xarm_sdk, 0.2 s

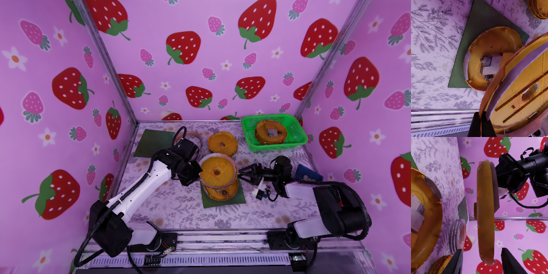R 248 -93 164, 9 99 -7, 5 6 100, 41. L 225 107 174, 14 -41 -90, 46 -78 43, 2. Camera -118 77 874, 64 -1 -77, -1 -100 0
right.set_servo_cartesian([247.8, -93.2, 164.0, 93.8, -2.3, 174.6])
right.set_gripper_position(376)
left.set_servo_cartesian([225.4, 106.9, 173.9, 154.7, 4.5, 28.3])
left.set_gripper_position(21)

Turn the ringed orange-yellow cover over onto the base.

right.set_servo_cartesian([255.0, -78.5, 166.7, 94.3, -0.9, 173.7])
right.set_gripper_position(385)
left.set_servo_cartesian([225.7, 106.7, 174.0, 154.7, 4.5, 28.3])
left.set_gripper_position(0)
